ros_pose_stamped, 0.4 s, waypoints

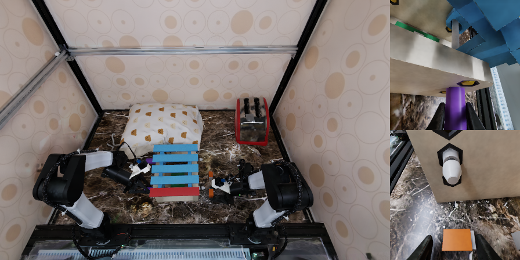R 169 -146 23, 3 87 -49, 100 -5 -3, 55. L 168 147 87, -26 -84 -48, -86 -2 50, 24. Camera -151 -56 866, 64 -1 -76, -1 -100 0
right_pose: {position: {x: 0.1691, y: -0.1457, z: 0.0232}, orientation: {x: -0.630, y: -0.590, z: -0.358, w: 0.358}}
right_gripper: {position: 0.0547}
left_pose: {position: {x: 0.1675, y: 0.1469, z: 0.0869}, orientation: {x: 0.694, y: -0.509, z: 0.164, w: 0.483}}
left_gripper: {position: 0.0239}

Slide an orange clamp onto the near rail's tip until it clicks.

right_pose: {position: {x: 0.1720, y: -0.1444, z: 0.0213}, orientation: {x: -0.627, y: -0.596, z: -0.360, w: 0.349}}
right_gripper: {position: 0.0552}
left_pose: {position: {x: 0.1677, y: 0.1471, z: 0.0870}, orientation: {x: 0.694, y: -0.509, z: 0.164, w: 0.482}}
left_gripper: {position: 0.0219}
